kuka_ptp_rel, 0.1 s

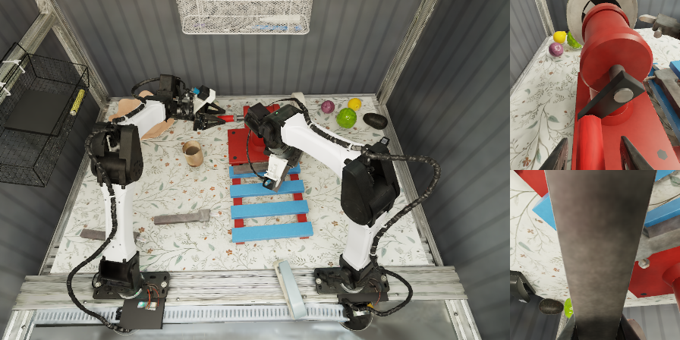R joints 37 104 89 -69 27 -113, 330 -150 147, 32 -30 -90, 53 84 -9, 24. L joints -9 133 107 -25 69 55, 498 63 154, 6 -95 -30, -99 -4 -10, 43. Camera -177 -38 863, 54 -1 -84, -2 -100 -1

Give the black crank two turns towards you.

R: PTP_REL {A1 -0.15, A2 0.24, A3 0.31, A4 -0.03, A5 -0.02, A6 -0.30}
R: GRIP(0.0)
L: PTP_REL {A1 -0.29, A2 0.00, A3 -0.31, A4 1.07, A5 -0.29, A6 -0.68}
L: GRIP(42.2)
